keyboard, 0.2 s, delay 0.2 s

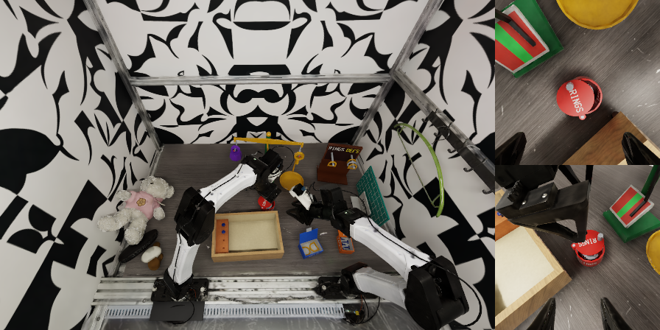R 178 761 386, -68 61 41, 57 10 81, 39. L 74 766 465, 20 96 21, 73 0 -68, 88. Camera 903, 0 78 62, 100 0 0

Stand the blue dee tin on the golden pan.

R> d4 s24 k2 e5 l2 x17 L> f17 s1
